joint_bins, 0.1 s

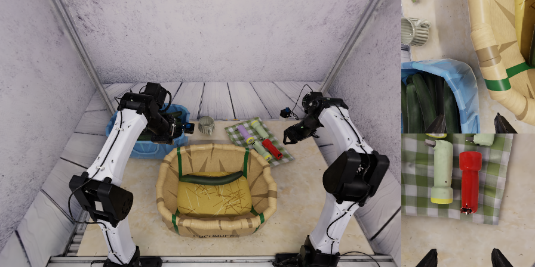R joints -8 117 116 -77 -10 -33, 437 -346 175, 23 11 -97, 42 -91 -1, 48. L joints -15 110 123 -83 11 82, 393 163 264, 29 -28 -92, -94 12 -33, 45. Camera -70 61 803, 66 -1 -75, -3 -100 -1

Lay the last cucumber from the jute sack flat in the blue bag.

128 128 128 128 128 128 139 115 129 131 123 127 114 128
